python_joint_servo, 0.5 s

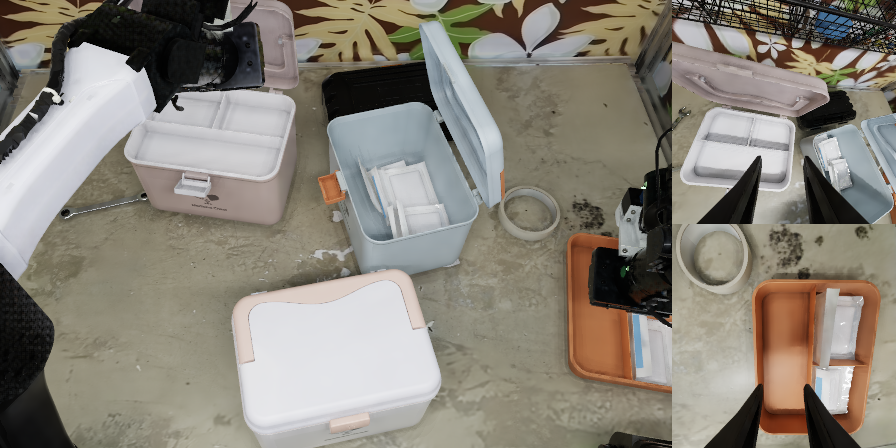R joints -12 71 41 -42 0 1, 244 -350 75, 28 -7 -96, -21 -98 0, 43. L joints -25 104 103 -43 -8 -23, 466 116 272, 69 -17 -70, -7 -98 17, 44. Camera -98 16 789, 54 -2 -84, -3 -100 0
right.servo_j([-0.218, 1.231, 0.712, -0.741, -0.006, 0.014])
right.gripper.move(0.043)
left.servo_j([-0.431, 1.815, 1.805, -0.756, -0.136, -0.394])
left.gripper.move(0.044)

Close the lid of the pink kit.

left.servo_j([-0.337, 1.775, 1.677, -0.355, -0.109, -0.157])
